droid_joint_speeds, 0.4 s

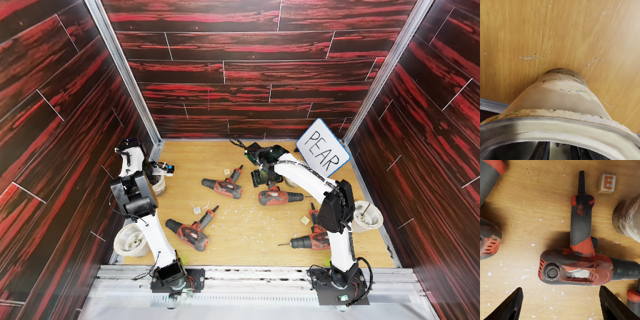R joints 40 118 112 -74 13 30, 350 -49 148, 26 -7 -96, 16 -98 11, 74. L joints 24 123 107 -68 1 102, 399 482 88, 7 4 -100, -97 -22 -8, 18. Camera -134 62 897, 63 0 -78, 0 -100 -1

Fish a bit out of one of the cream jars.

[0.34, -0.26, -0.47, 0.44, 0.01, -0.06, 0.20, 0.00, 0.01, -0.04, 0.04, 0.01, 0.00, 0.81]
